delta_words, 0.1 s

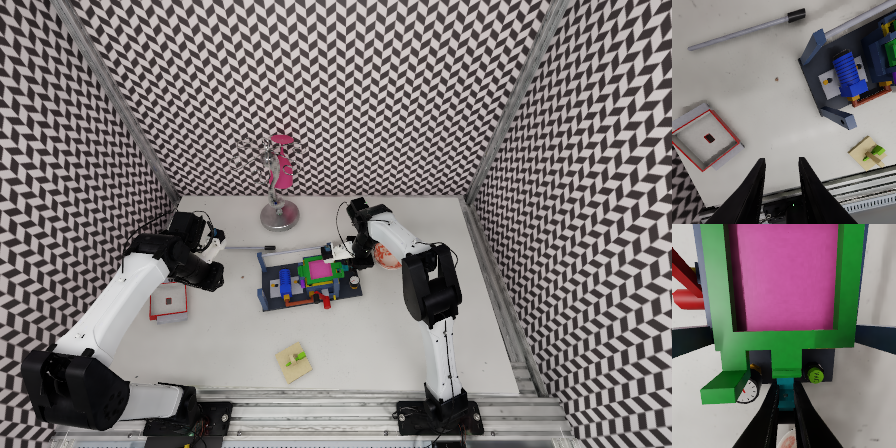R 42 819 502, -26 96 -1, -16 -4 99, 16. L -325 712 392, 6 97 25, 97 0 -26, 34. Camera 880, -1 77 63, 100 1 0

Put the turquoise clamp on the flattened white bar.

R right 4 down 12 tipnear 1 close 16 L tipaway 0 close 1
